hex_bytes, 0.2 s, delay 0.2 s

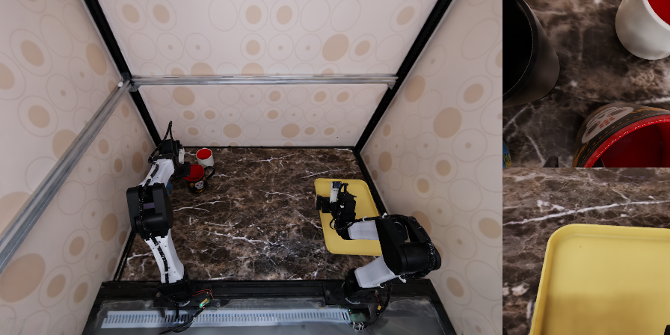R 365 824 504, 6 48 87, 100 -6 -4, 93. L -317 783 612, -2 87 49, 100 -1 5, 17. Camera 885, 1 77 63, 100 -1 0

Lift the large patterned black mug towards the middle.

7E67157679047AF7787698158027898057CB801FFF
